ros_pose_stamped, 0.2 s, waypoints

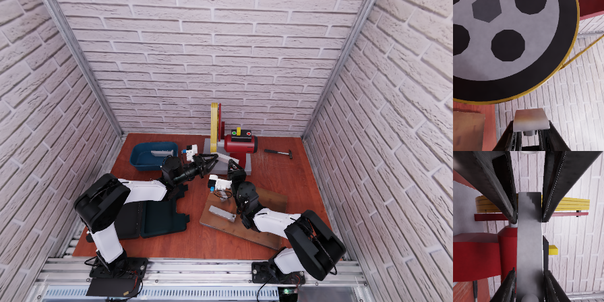R 354 -112 229, 96 27 4, -3 -2 100, 27. L 379 -43 230, 54 -84 5, -9 0 100, 27. Camera -132 -80 887, 65 -1 -76, 2 -100 3
right_pose: {position: {x: 0.3536, y: -0.1120, z: 0.2288}, orientation: {x: 0.423, y: 0.550, z: 0.576, w: 0.432}}
right_gripper: {position: 0.0270}
left_pose: {position: {x: 0.3786, y: -0.0428, z: 0.2305}, orientation: {x: 0.667, y: 0.167, z: 0.231, w: 0.688}}
left_gripper: {position: 0.0274}

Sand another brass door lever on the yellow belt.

right_pose: {position: {x: 0.3486, y: -0.1039, z: 0.2198}, orientation: {x: 0.468, y: 0.529, z: 0.535, w: 0.464}}
right_gripper: {position: 0.0000}
left_pose: {position: {x: 0.3811, y: -0.0398, z: 0.2203}, orientation: {x: 0.688, y: 0.114, z: 0.174, w: 0.695}}
left_gripper: {position: 0.0249}
